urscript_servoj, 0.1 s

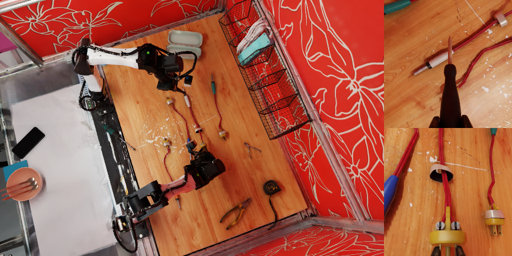R joints 10 106 57 -7 -41 -81, 389 -130 64, 32 71 -62, 88 2 48, 14. L joints -21 96 90 -64 5 10, 348 155 189, 29 -22 -93, -53 -85 3, 19. Camera 246 -350 1400, 9 24 -97, 94 -33 1
servoj([0.1686, 1.8506, 1.0005, -0.1288, -0.7145, -1.4174]) # right
rq_move(217) # right
servoj([-0.3609, 1.6804, 1.5721, -1.1207, 0.0905, 0.1714]) # left
rq_move(204) # left

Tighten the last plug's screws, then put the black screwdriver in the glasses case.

servoj([0.1600, 1.9312, 1.1212, -0.3328, -0.7498, -1.3391]) # right
rq_move(235) # right
servoj([-0.1257, 1.5960, 1.3826, -0.8834, 0.2271, 0.3892]) # left
rq_move(239) # left
